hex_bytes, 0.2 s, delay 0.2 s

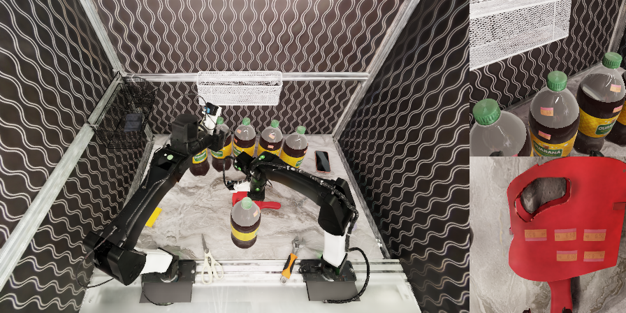R 83 751 384, -3 100 3, 11 -3 99, 21. L -48 480 509, 52 29 80, 84 1 -55, 56. Camera 884, 0 78 62, 100 0 0

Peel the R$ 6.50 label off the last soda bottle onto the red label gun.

7FD7FB8018008017F1D407F58018047FC7F47FD65F
